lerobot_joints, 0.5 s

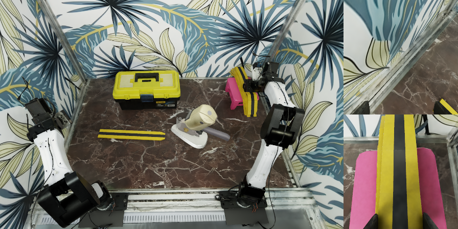R joints -16 120 103 -33 -13 -11, 547 -419 145, 65 4 -75, 1 -100 -5, 49. L joints 34 68 60 -38 -4 -6, 275 505 214, 53 45 -72, 65 -76 1, 71. Camera -140 24 891, 56 -2 -83, -2 -100 1
{"right_j1.pos": -16.4, "right_j2.pos": 119.7, "right_j3.pos": 103.0, "right_j4.pos": -33.0, "right_j5.pos": -12.9, "right_j6.pos": -11.1, "right_grip.pos": 57, "left_j1.pos": 34.4, "left_j2.pos": 67.9, "left_j3.pos": 60.0, "left_j4.pos": -37.6, "left_j5.pos": -4.2, "left_j6.pos": -5.6, "left_grip.pos": 82}

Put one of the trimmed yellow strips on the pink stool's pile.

{"right_j1.pos": -15.9, "right_j2.pos": 116.5, "right_j3.pos": 91.0, "right_j4.pos": -12.3, "right_j5.pos": -14.2, "right_j6.pos": -11.2, "right_grip.pos": 45, "left_j1.pos": 34.4, "left_j2.pos": 67.9, "left_j3.pos": 60.0, "left_j4.pos": -37.6, "left_j5.pos": -4.2, "left_j6.pos": -5.6, "left_grip.pos": 81}
